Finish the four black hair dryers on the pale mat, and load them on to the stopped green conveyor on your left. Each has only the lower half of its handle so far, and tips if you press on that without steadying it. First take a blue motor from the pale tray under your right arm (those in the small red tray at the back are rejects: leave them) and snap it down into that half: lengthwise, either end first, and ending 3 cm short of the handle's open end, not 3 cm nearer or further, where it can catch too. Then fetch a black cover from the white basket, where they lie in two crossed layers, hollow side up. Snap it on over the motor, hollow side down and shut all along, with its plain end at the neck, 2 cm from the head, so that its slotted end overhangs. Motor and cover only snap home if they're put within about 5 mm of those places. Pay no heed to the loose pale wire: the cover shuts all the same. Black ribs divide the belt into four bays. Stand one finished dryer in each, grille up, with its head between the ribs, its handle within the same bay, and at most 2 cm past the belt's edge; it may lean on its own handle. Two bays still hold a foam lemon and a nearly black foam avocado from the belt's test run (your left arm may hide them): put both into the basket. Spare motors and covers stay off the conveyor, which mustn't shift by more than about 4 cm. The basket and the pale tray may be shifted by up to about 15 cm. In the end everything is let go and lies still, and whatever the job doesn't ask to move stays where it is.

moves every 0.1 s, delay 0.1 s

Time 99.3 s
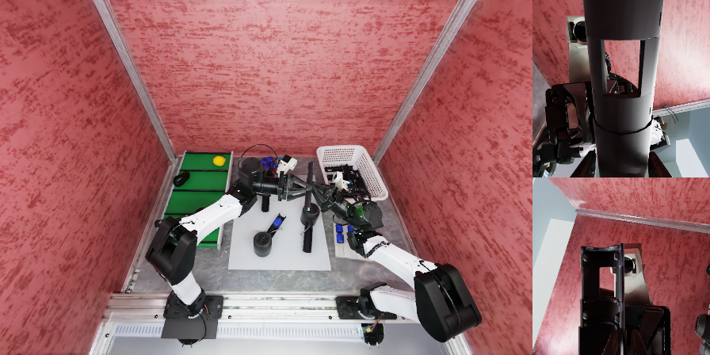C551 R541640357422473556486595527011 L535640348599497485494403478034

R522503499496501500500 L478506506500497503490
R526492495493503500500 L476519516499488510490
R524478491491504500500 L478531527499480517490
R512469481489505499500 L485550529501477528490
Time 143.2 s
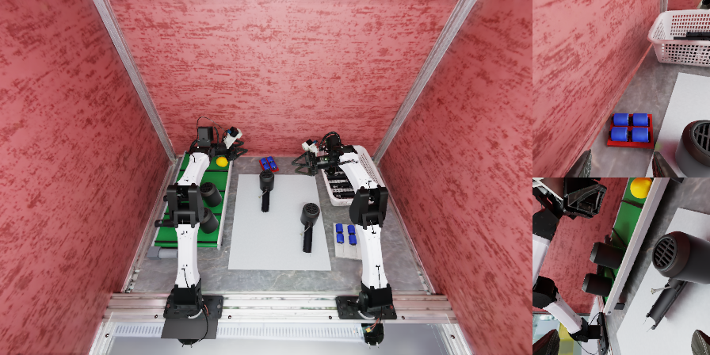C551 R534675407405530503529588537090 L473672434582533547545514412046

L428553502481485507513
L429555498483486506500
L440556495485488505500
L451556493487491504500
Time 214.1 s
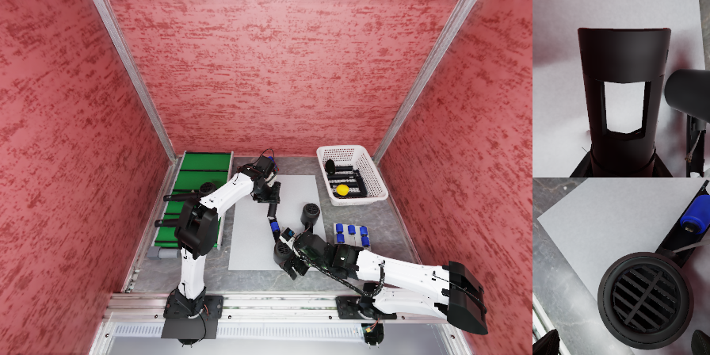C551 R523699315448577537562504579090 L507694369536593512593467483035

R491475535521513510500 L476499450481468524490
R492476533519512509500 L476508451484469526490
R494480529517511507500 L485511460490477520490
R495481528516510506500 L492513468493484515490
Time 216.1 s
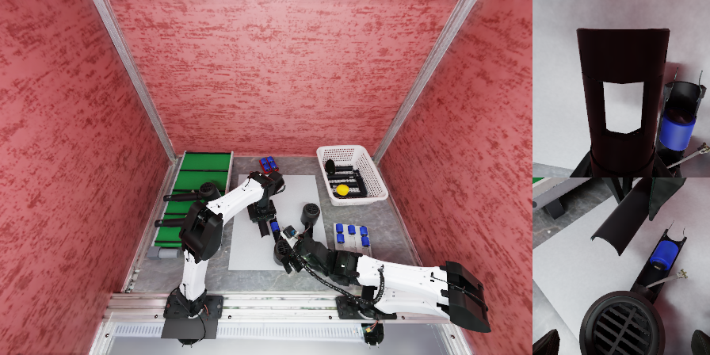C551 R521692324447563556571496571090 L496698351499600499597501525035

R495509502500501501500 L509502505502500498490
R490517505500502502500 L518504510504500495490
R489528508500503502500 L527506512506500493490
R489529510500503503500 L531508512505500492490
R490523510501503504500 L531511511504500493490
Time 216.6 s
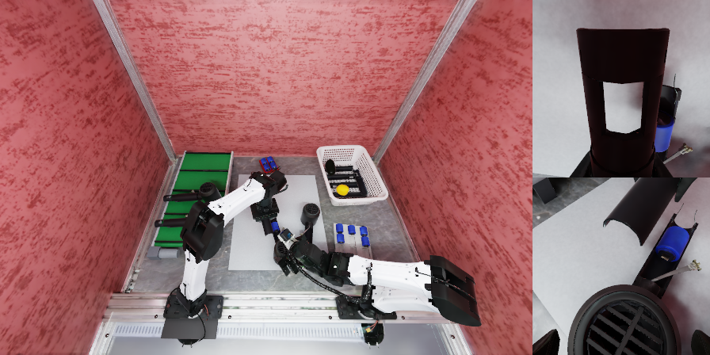C551 R520702324450567555570494571090 L501699353504600503597496524035

R491517511501503504500 L529513510504500494490
R492505510501503506500 L524513508504500496490
R494497509501502506500 L520512506503500497490
R495492507501502506500 L512511504
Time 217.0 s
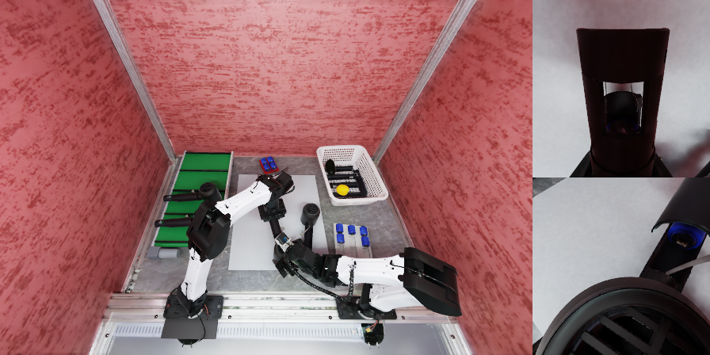C551 R518710325451567555570493571090 L510702355510599507597489522035

R497493506501502505500 L506511503500499500490
R498494504500502504500 L501512502499499501490
R499495504500502503500 L499515500497499502490
R499496503500502503500 L498515499497499503490
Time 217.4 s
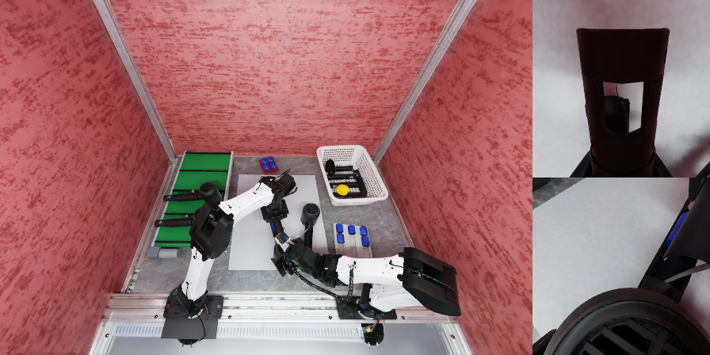C551 R517709326450566556571494570090 L511704356510599507597489522035

R499496502 L498514499497499503490
R499497501500501502460 L498510499
R500498500500500501460 L498507500
R499498500500500501460 L497505499
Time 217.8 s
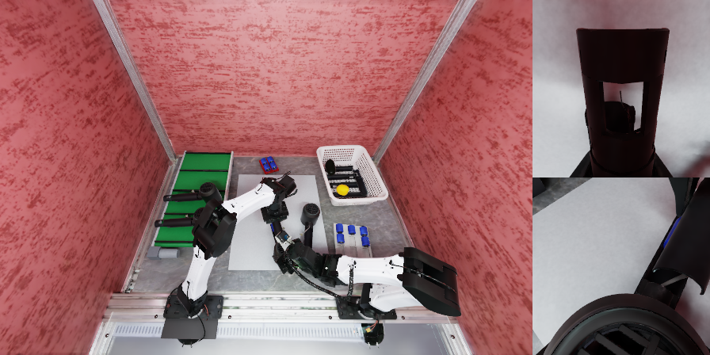C551 R517708326449565557572496569073 L511707356508600505597491523035

R499497499500500501460 L495506497499499503490
R499497499500500501460 L495506498499499503490
R499497499 L495506498499499503490
R499497499 L495506498
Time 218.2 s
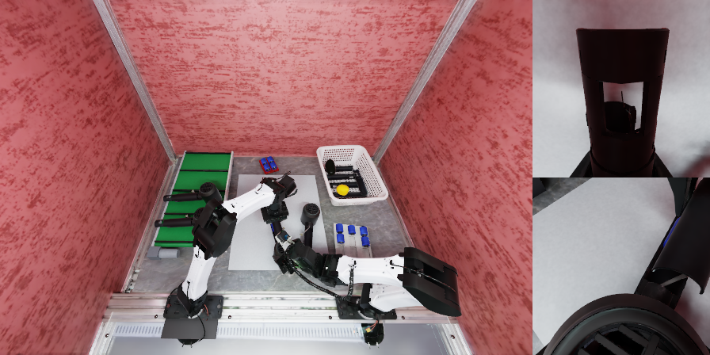C551 R517708326449565557572496569074 L511707356508600505597491523035

R499497499 L495506498
R499497500 L495506498
R498497500 L495506498
R498497501 L495506497
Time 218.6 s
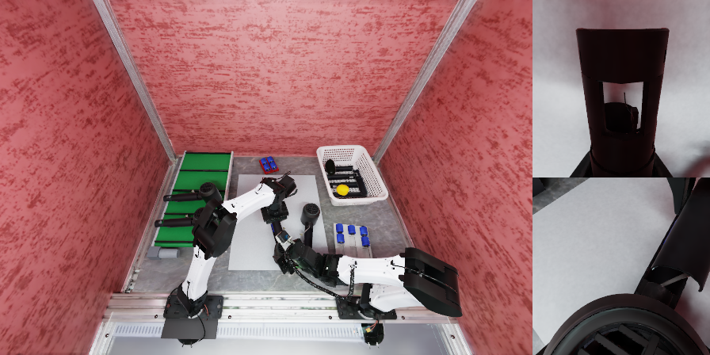C551 R518708326449565556572496569074 L511707356508600505597491523035

R498498501 L496505497
R498498501 L496504497
R498497501 L498503498
R498498501 L499502498
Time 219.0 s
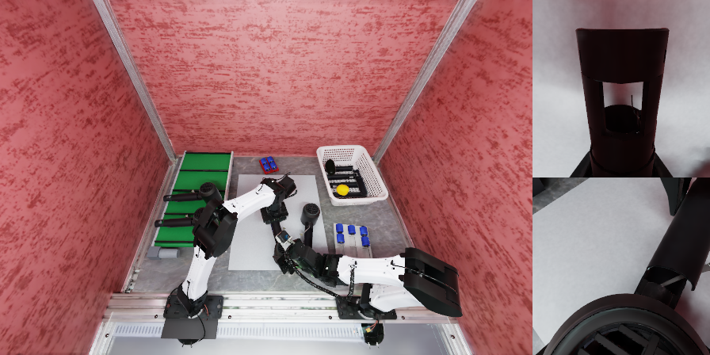C551 R518708326449565556572496569074 L510708355506600505597493524035

R498498501
R498498501
R498498501
R498498501
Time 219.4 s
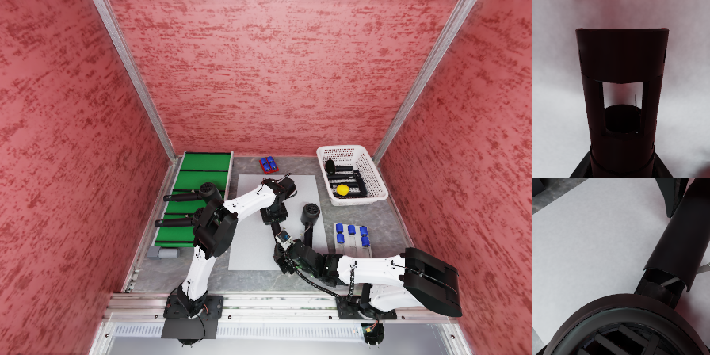C551 R518708326449565556572496569074 L510708355505600504597494524035

R498498501
R498498501 L501499501501500500490
R498498501 L501499501503501502490
R498498500
R498498501
R498498501 L500499502
R499498501 L500499502
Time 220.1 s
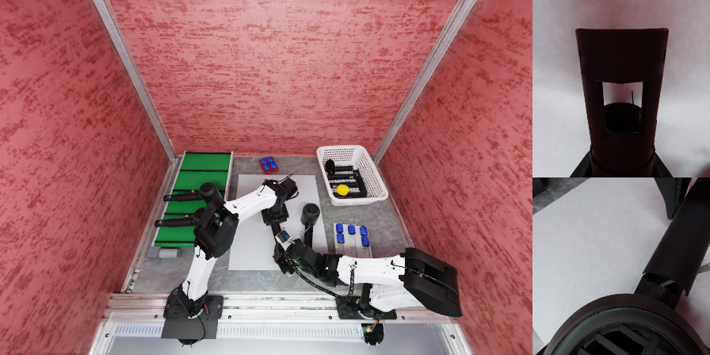C551 R518708326449565556572496569074 L510708355504600506597495522035

L500502501500500500490
L500505501499500500490
L500507499498500500490
L500509499497500500490
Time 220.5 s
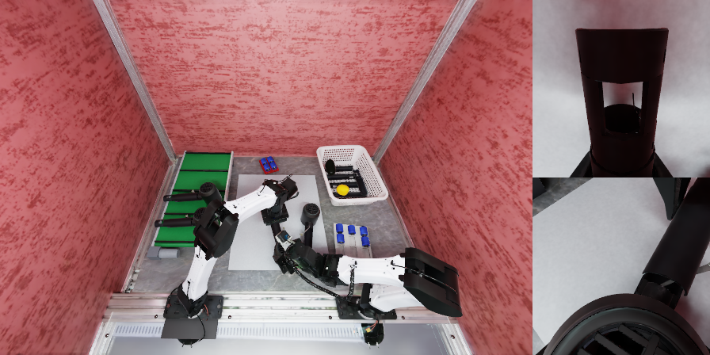C551 R517708326449565557572496569074 L510709355503600506597496522035

L500507499
L501505499
L501503500
L501503500
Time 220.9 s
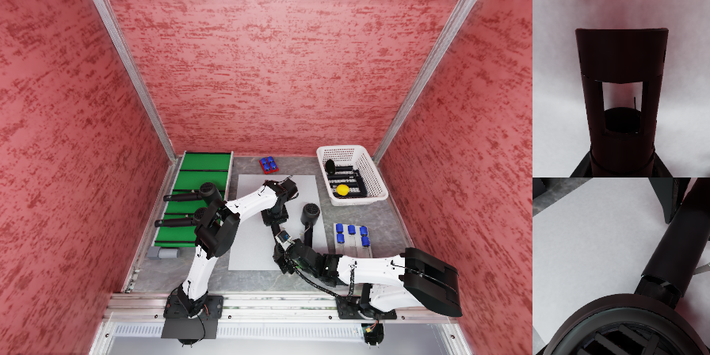C551 R517708326449565556572497569074 L510710354502600505597497522035

L501503500
L501503500
L501503500
L501502499
R499498501 L502502499
R499498501 L502501499
R499498501
R499498501
R500498501
R500498502
R500499502 L501501500499500500524
L501501500499500500524
L499500499499500500521
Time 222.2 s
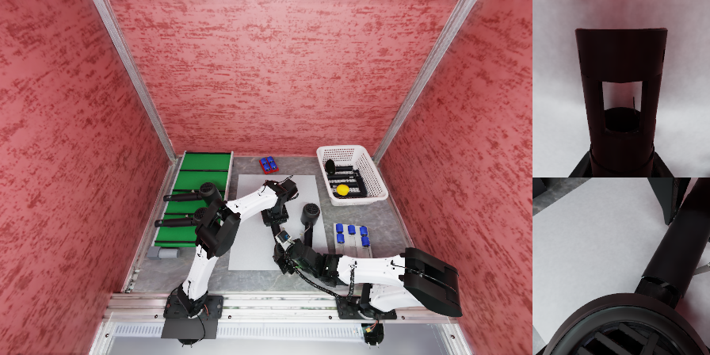C551 R517708326449565556572497569074 L511712354503600503597496522057

L497496499
L497482496501500501500
L497472493
L499464491
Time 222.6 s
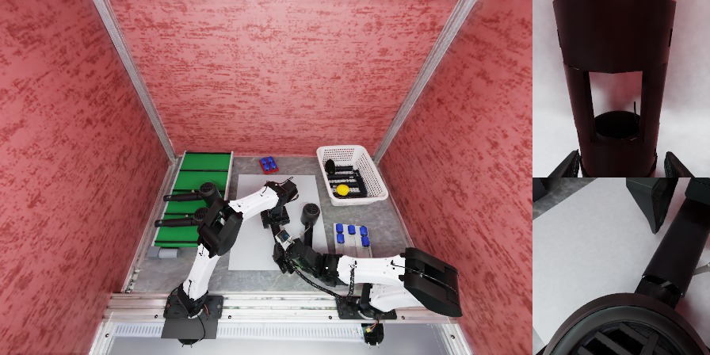C551 R517707326449564557572497569074 L510713353501600500597499522057

L502457492503499500500
L505456492504499499500
L505457492505499498500
L502464495505499498500
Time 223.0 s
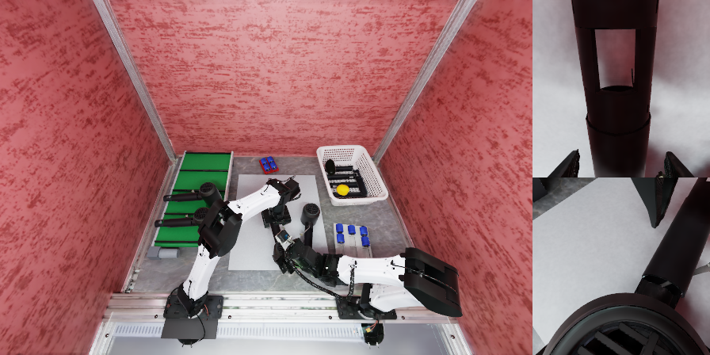C551 R517707326449564557572497569074 L512707351500600499598500522057

L499470498505499498500
L499474500505499498500
L499476501505499498500
L500476501505499498460
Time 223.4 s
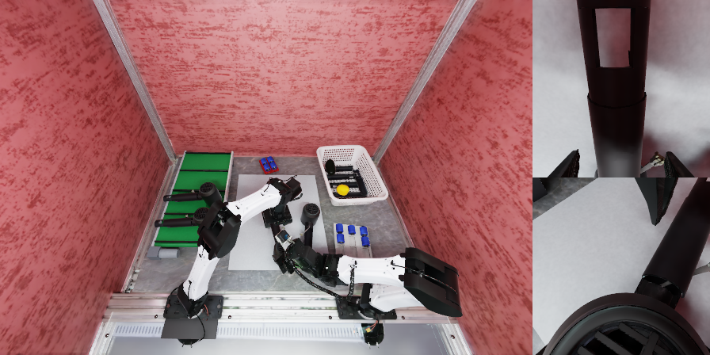C551 R517707326449564557572497569074 L512705350500600498598500522057

L500476502505499498460
L500478502505499498471
L501485503504500498492
L499495501
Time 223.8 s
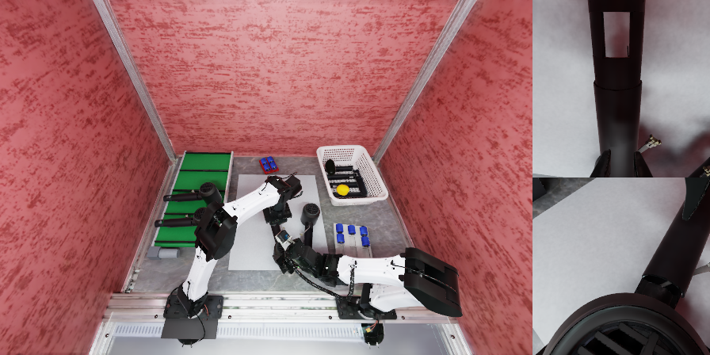C551 R517707326449565557572496569074 L512700350503600502597497523012

L499503501
L498511500499500503500
L498516500498500504500
L498520499497500504500
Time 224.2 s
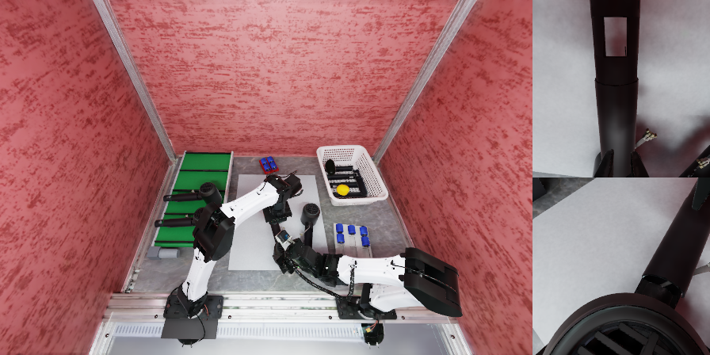C551 R517707326449565557572496569074 L512698350503600504597496523010

L498524499496500505500
L498528498495500505500
L498532498494500506500
L498530498494500505500
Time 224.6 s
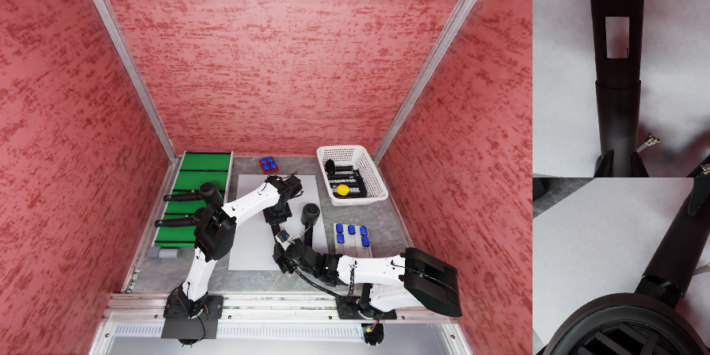C551 R517707326449565557572496569074 L512701350501600502597499523010

L498527498495500505500
L499521499496500504500
L499517499497500502500
L499516499497500502500
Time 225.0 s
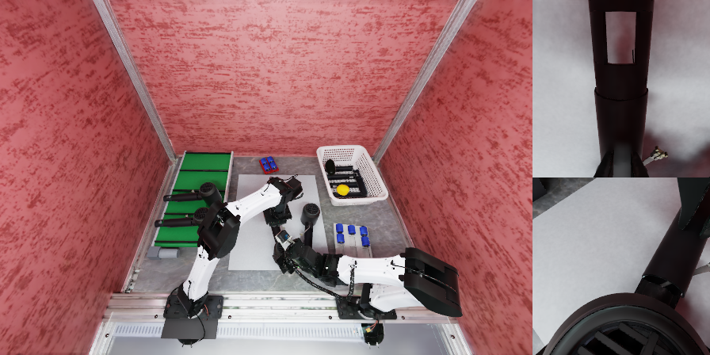C551 R517707326449565557572496569074 L511704350499600500597501523010

L499515499497500502500
L499515499497500502500
L500515499498500502500
L500513500
L500509500
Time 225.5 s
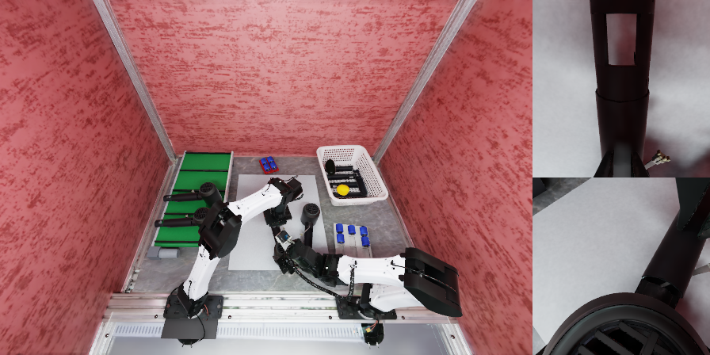C551 R517708326449565556572496569074 L511705350498600499597503523010

L500507500
L499506500
L499505500
L499505500
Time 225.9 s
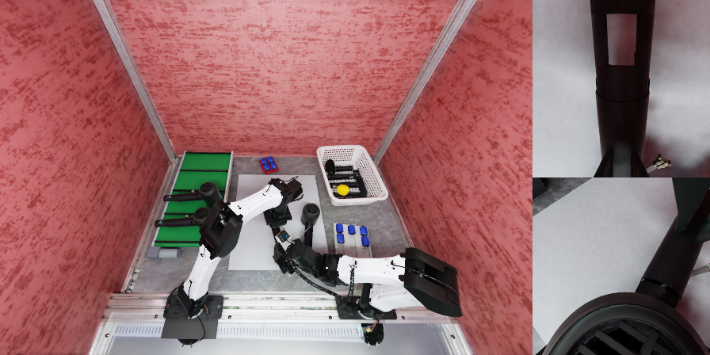C551 R517708326449565556572497569074 L511706350497600499597503523010

L499504500
L499503499
L500503499
L500502499
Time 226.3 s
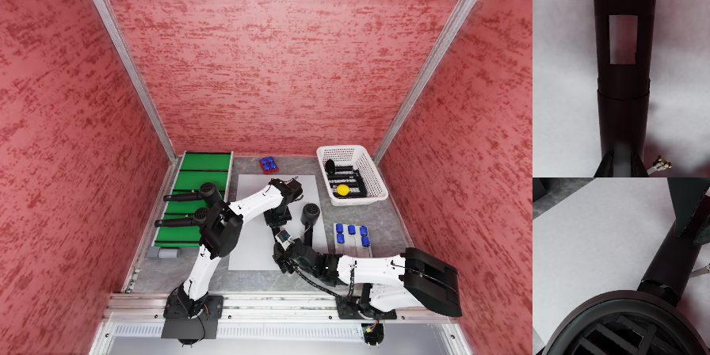C551 R517707326449565557572497569074 L511707350497600499597503523010

hold
hold
hold
R501501499
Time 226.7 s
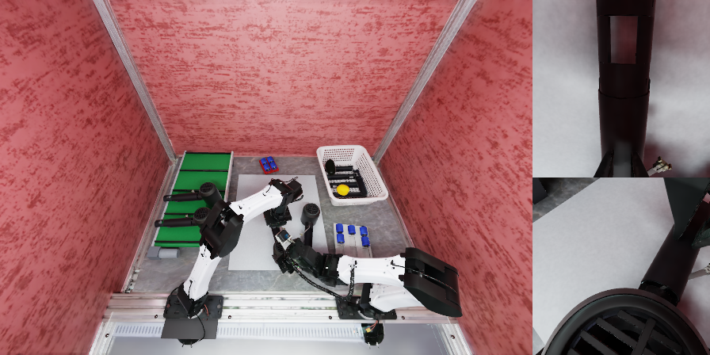C551 R517707327448564557573498569074 L511707350497600499597504523010

R502502499
R502502500
R502502500 L501489500501500498500
R502502499 L501478501504500496500
R502501499 L502474501504500495540
R502502500 L502471501505500494540
R502502500 L502471502505500495528
R501502499 L501471503506500495508
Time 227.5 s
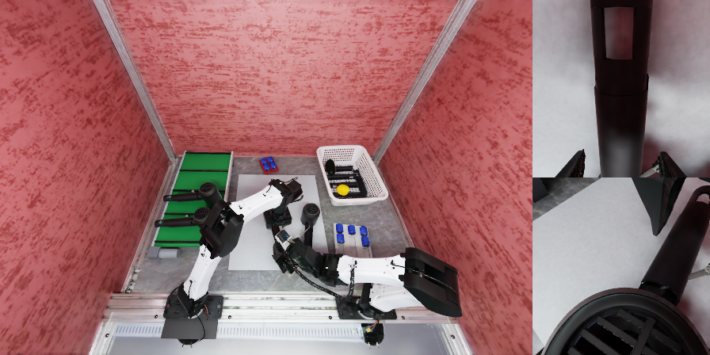C551 R517707327448564557571496570074 L511708350497600498597503523053

R501502499 L502470504506500495500
L502470504506500495500
L502470504506500495500
R501501499 L502470504506500495500
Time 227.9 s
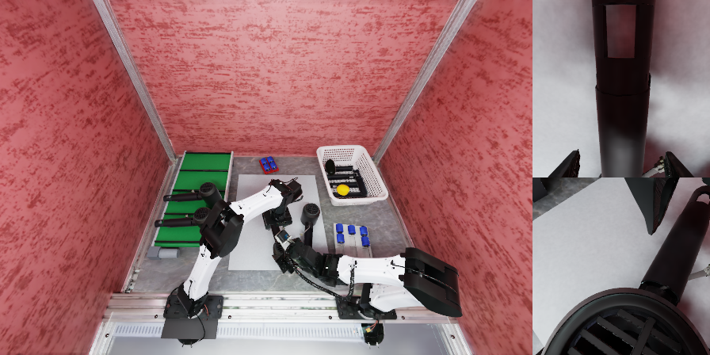C551 R517707327449564557572496570074 L511708350498600498597503523057

L502472503506500495500
L501478503504500496500
L500488502
L499497501
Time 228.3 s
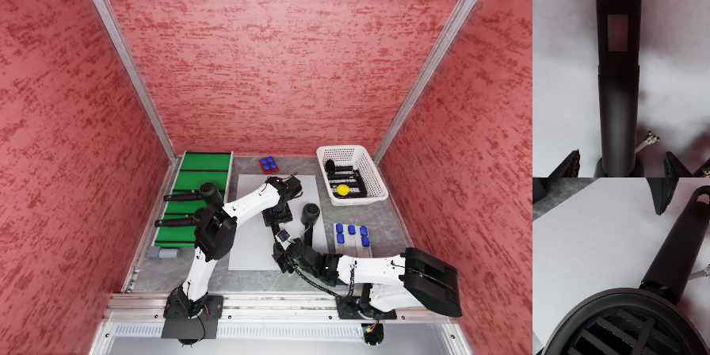C551 R517707327449564557572497569074 L512701350503600503597497523057

hold
hold
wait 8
L500505501496502500500
L500509501492503499500
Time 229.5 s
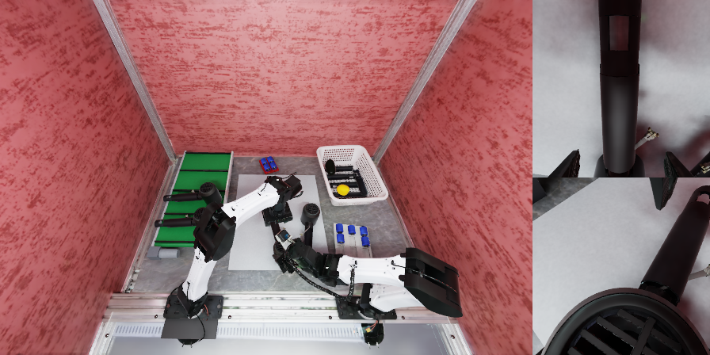C551 R517707327449564557573497569074 L512700350503600503597497523057

L500511503491503499500
L498515503490502499500
L497512499492502500500
L499508497494502500500
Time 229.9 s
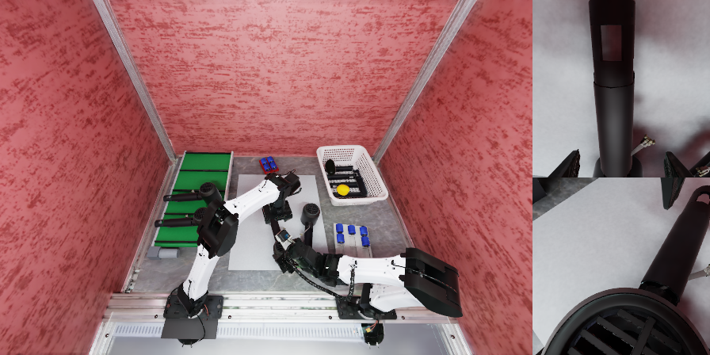C551 R517707327449564557573497569074 L512702353505600496598496522057

L499505496496501500500
L500504497497501500500
L499505497497501501460
L499505497498501501460
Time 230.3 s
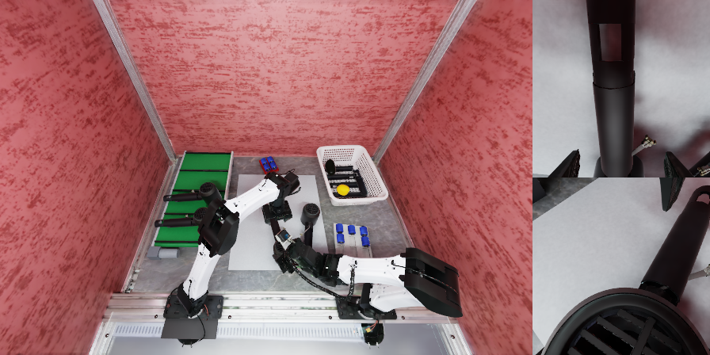C551 R517707327449564557573497569074 L512702352505600495598496521039

L499505498498500501471
L499504498499500501492
L499503498
L499502499
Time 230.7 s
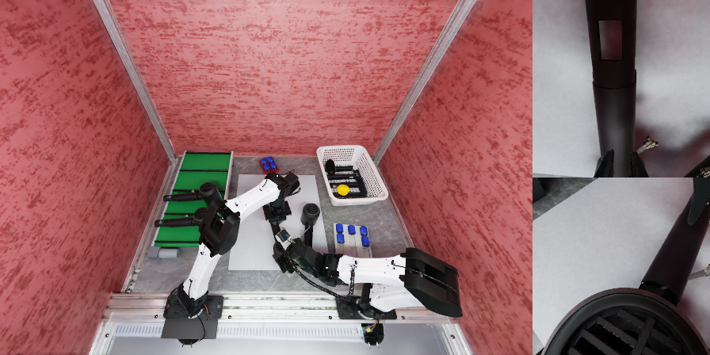C551 R517707327449564557573497569074 L512703352504600494598497521010

L499504499
L499506498499500501500
L498510498498500502500
L498513498497500503500
L498515498497500503500
L498515498497500503500
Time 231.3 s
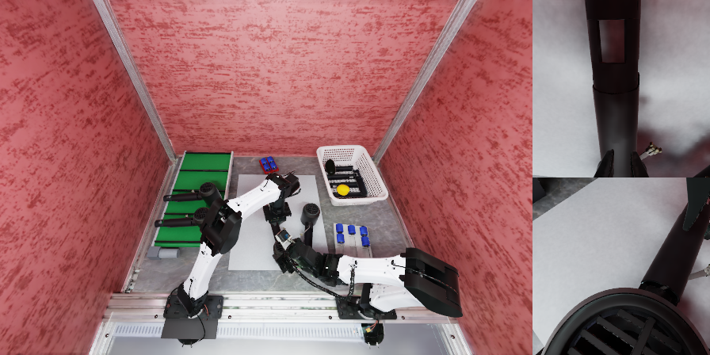C551 R517707327449564557573497569074 L512705352503600492598499521010

L498512498498500503500
L498511498498500502500
L498511498498500502500
L498514497497500503500
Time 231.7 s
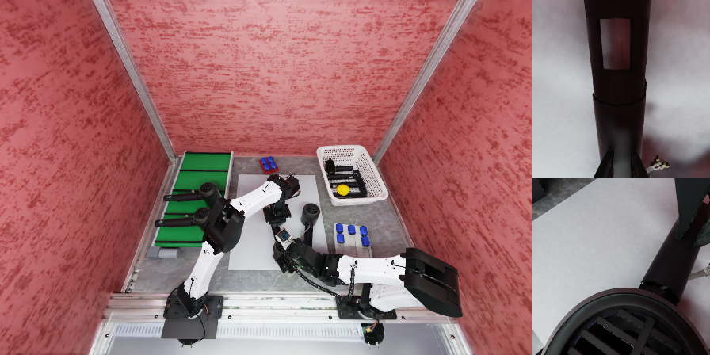C551 R517707327449564557573497568074 L512708351501599490598501521010

L498513497497500503500
L498513497498499503500
L498512497498499503500
L498513497498500503500
L497513498498500503500
L497513498498500503500
L497512498498499503500
L497512498498500503500
L497512498498500503500
L497512498498500503500
L497511498498500502500
L497511498498499502500
L497511498498500502500
L498511497498500502500
L498511497
L498511497498500503500
L499503499500500501500
L499495500502500499500
L499489501503499498540
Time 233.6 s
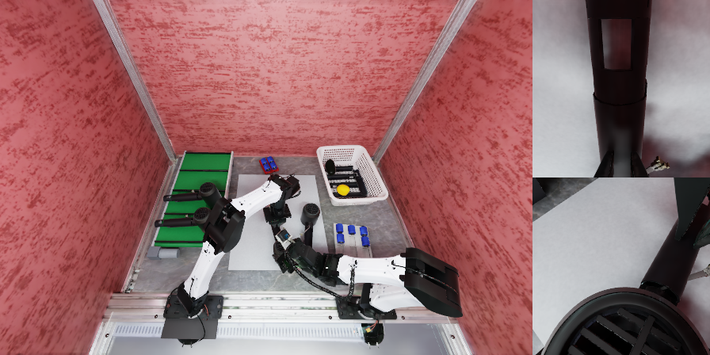C551 R517707327449564557573497568074 L512708351501599489598502521010

L500482501504499497540
L500480501505500497529
L502477503506500496509
L501477503506500496505
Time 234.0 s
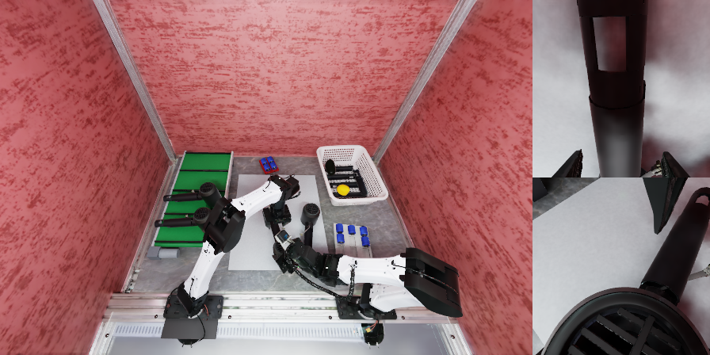C551 R517707327449564557572495570074 L512709351500599489598502521057

L501477503506499496500
L501477503506499496500
L502476504506499496500
L502476504506499496500
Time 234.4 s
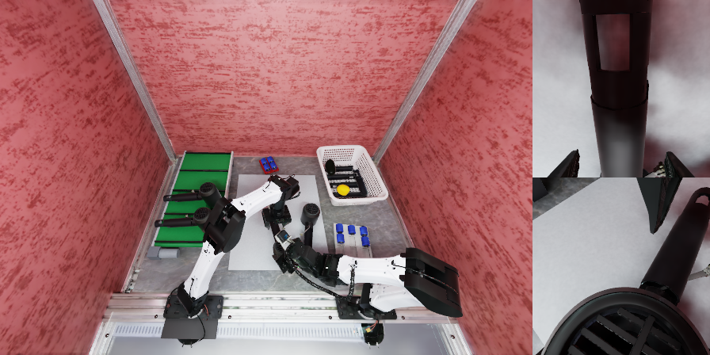C551 R517707327449564557572496570074 L511708351500599489598502521058

L502478504506500496500
L501484504504500497500
L500493503
hold
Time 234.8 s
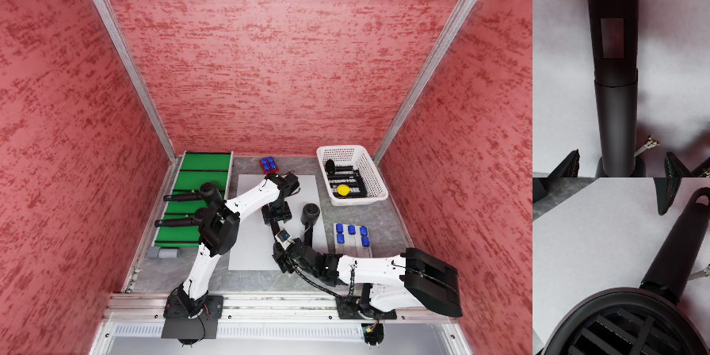C551 R517707327449564557572497569074 L512702352505600494598497521058

L501503500
L501503500
L501503501
L500503501
L500503501
L501503500
L501503500
L501503500
L500503501
R498493500501500500518 L504504503501500496500
R495486501501500502518 L508505504503499491500
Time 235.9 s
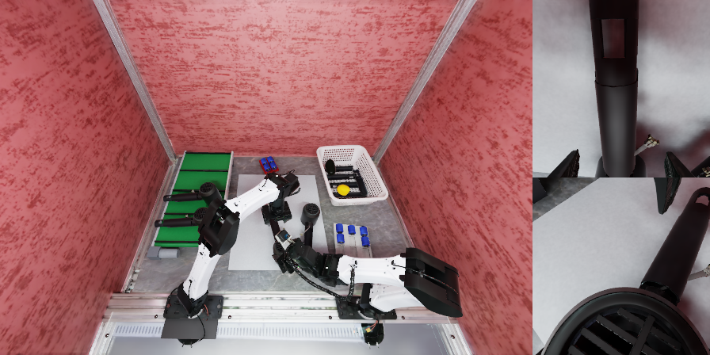C551 R517707327449564557572497569074 L512702352504600494598497521058

R498489500501500500516 L508505501503499487500
R498490500501500500500 L506502497503499485500
R498481498 L508492499505499481500
R499472496501500501500 L511486501507499479500
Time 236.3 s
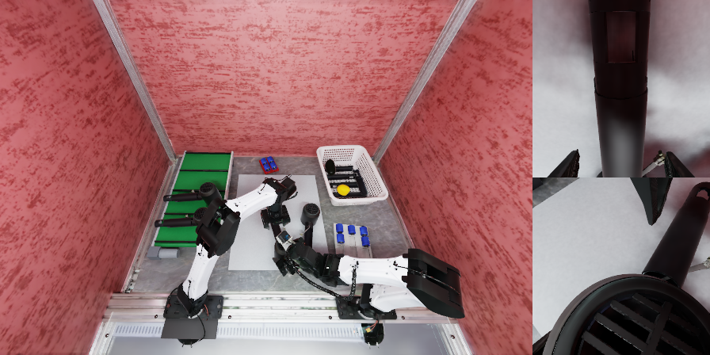C551 R519708325452568555572495569090 L511709350511599494597491522058

R501457495 L512487500507499478500
R503448496502501502500 L512490499506499478500
R511448494500501499500 L511492499505499478500
R519452493498502495500 L512491500505498478500
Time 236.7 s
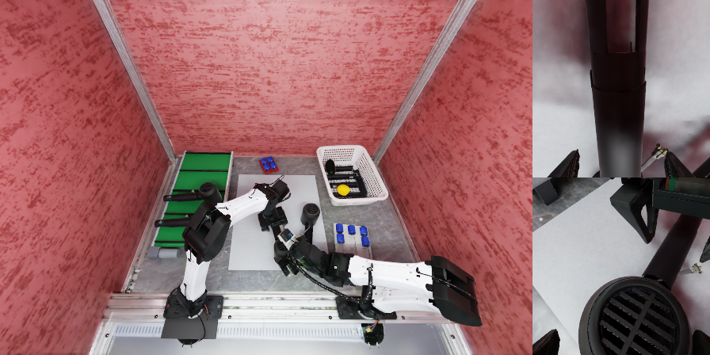C551 R520697323449566555571496570090 L511710349524597497594477523058

R539455497495506492500 L512490500506498478500
R556458501491510490500 L513489500506498478500
R573469507486517487500 L513488500506499478500
R581481509482521485500 L513488501506499477500
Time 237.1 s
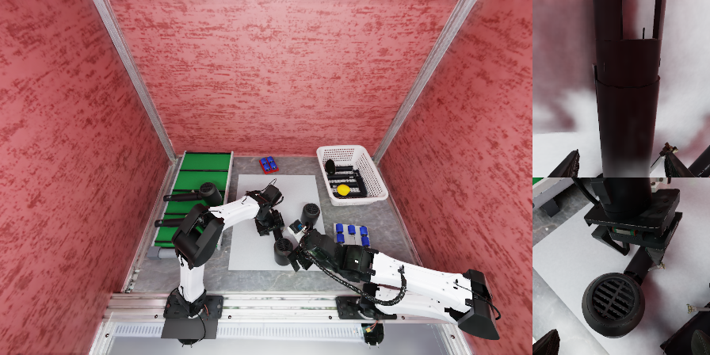C551 R530681324455570556575496566090 L511713347538592500589463525058

R581502509475525482500 L512488501506499478500
R580515508470528482500 L511487500507499478500
R572524511466531486460 L512486501507500478500
R565527512466532491460 L513485501507500478500
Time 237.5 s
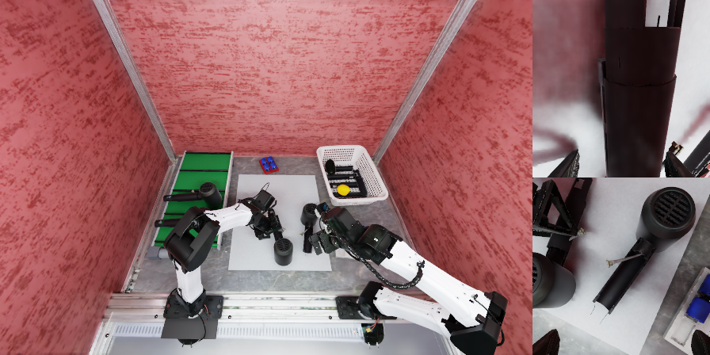C551 R559682332489589544593495535072 L511716345552585504582449527058

R557533516467531496473 L513484502507500479500
R551536520469531500494 L512484501507500479500
R540536522476526503500 L510487499506500480500
R531533523482521504500 L508490497505501482500
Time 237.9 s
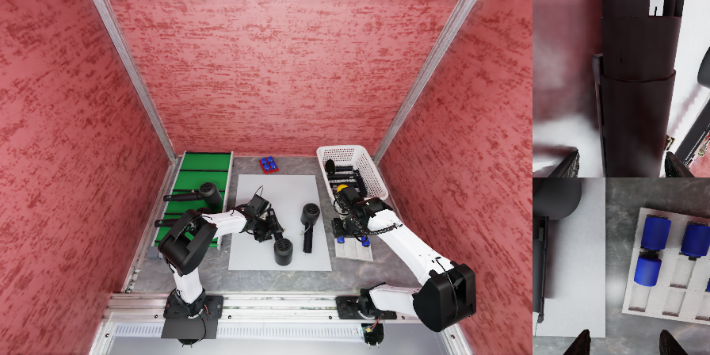C551 R578695339505599514600495502046 L512716345563577508574437526058

R515517516492511504500 L505493495504501485500
R503503513499504503500 L503496493502501488500
R498494509503500502500 L501497492501501492500
R498492507 L501497493500501494500
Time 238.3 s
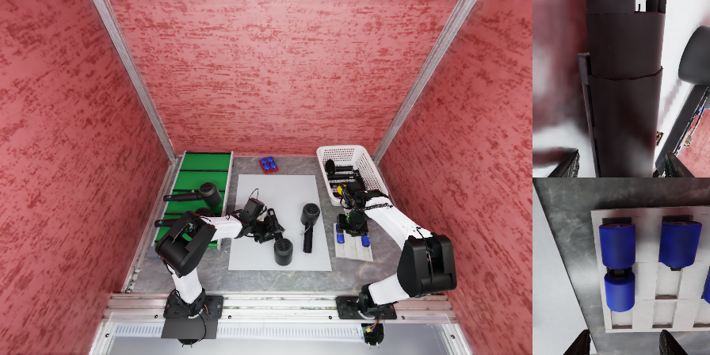C551 R584704342504600500599496488046 L513716345572568511565428524058

R498493506 L500498493499501496500
R498493506 L500498493499501497500
R499494504 L500498493499502497500
R500496501 L500498493499502498500
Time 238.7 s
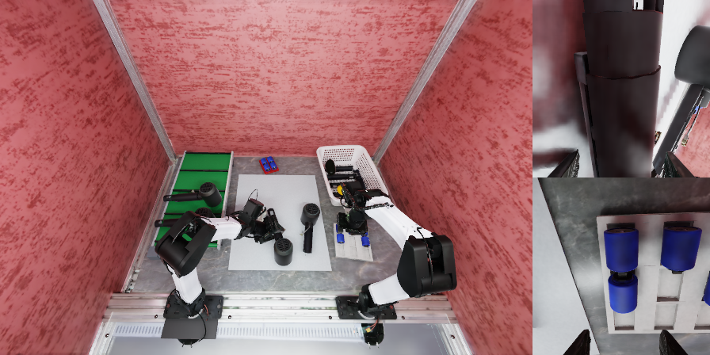C551 R584702344503600502599498488046 L513716345574567512563426524058

R500498499 L498500492498502499460
R500498498499500500500 L497501492498501500460
R501498498 L499490495498501500461
R501499498 L499482496498501501465
